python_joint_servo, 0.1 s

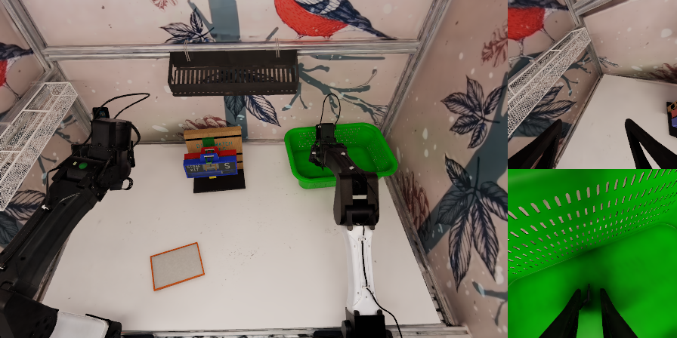R joints 1 149 123 -26 11 14, 640 -334 20, 60 -20 -78, -30 -95 1, 23. L joints -14 82 84 -40 -46 -7, 398 330 335, 70 57 -44, 45 -82 -35, 83. Camera -116 -58 876, 63 0 -77, -2 -100 -1
right.servo_j([0.013, 2.603, 2.153, -0.446, 0.199, 0.240])
right.gripper.move(0.023)
left.servo_j([-0.252, 1.440, 1.462, -0.693, -0.808, -0.123])
left.gripper.move(0.083)

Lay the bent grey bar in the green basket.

right.servo_j([0.022, 2.417, 2.107, -0.564, 0.206, 0.247])
right.gripper.move(0.024)
left.gripper.move(0.084)
